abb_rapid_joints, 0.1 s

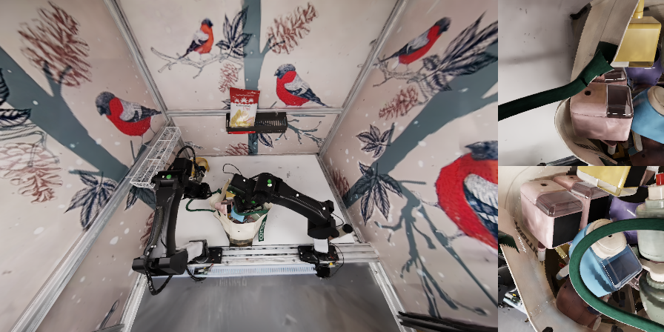R joints 73 114 135 -89 5 50, 149 91 292, 19 33 -92, 37 -90 -24, 35. L joints 1 70 89 -92 17 7, 212 262 287, 27 -27 -92, -16 -96 24, 38. Camera -120 59 884, 65 -1 -76, -2 -100 0
T_ROB_R: MoveAbsJ [72.6,113.8,135.5,-89.2,5.3,50.3], vmax, fine, tool0;
T_ROB_R: g_MoveTo 35.3;
T_ROB_L: MoveAbsJ [1.4,70.5,89.3,-92.0,16.9,6.9], vmax, fine, tool0;
T_ROB_L: g_MoveTo 38.0;

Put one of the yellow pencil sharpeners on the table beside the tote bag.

T_ROB_R: MoveAbsJ [73.2,115.0,136.5,-89.2,5.7,50.6], vmax, fine, tool0;
T_ROB_R: g_MoveTo 36.5;
T_ROB_L: MoveAbsJ [0.7,71.3,88.4,-91.3,14.9,5.6], vmax, fine, tool0;
T_ROB_L: g_MoveTo 36.7;
